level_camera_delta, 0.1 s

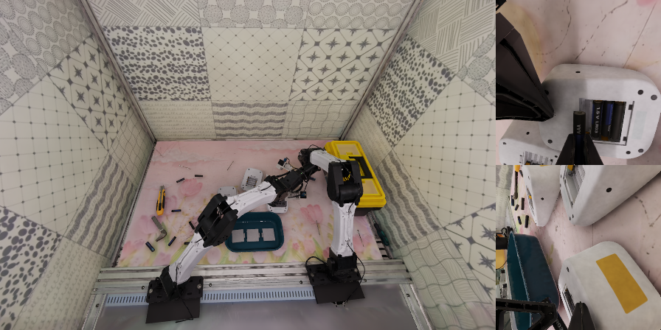R 178 837 498, -74 61 -29, 43 76 49, 0. L 158 828 451, 14 89 43, -1 43 -90, 9. Camera 902, 2 80 61, 100 -2 0

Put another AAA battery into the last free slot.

R503509501501499496500 L501520501499501503491
